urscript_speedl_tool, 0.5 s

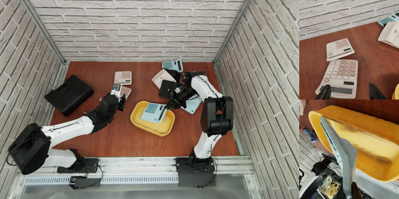R 111 766 398, -67 70 -25, 74 57 -36, 10. L -154 741 462, 16 40 90, 97 13 -23, 51. Camera 911, 2 86 50, 100 -2 0

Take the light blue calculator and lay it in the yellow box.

speedl(in_tool([0.003, 0.004, 0.004, 0.00, 0.00, 0.01]), a=5) # right
rq_move(255) # right
speedl(in_tool([-0.079, -0.048, 0.013, 0.06, -0.35, -1.43]), a=5) # left
rq_move(119) # left
